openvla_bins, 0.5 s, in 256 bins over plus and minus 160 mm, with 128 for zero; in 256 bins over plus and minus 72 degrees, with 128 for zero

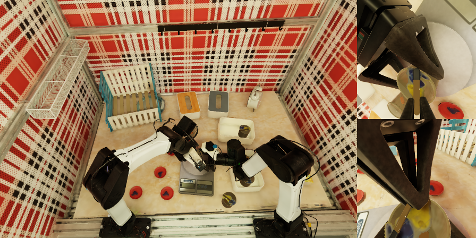R 86 177 890, -94 -2 33, 23 -76 61, 52. L 64 152 856, 44 39 81, -71 70 5, 5. Camera 885, -3 -62 -79

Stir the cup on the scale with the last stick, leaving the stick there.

128 127 129 128 128 129 142 112 112 127 130 126 121 0
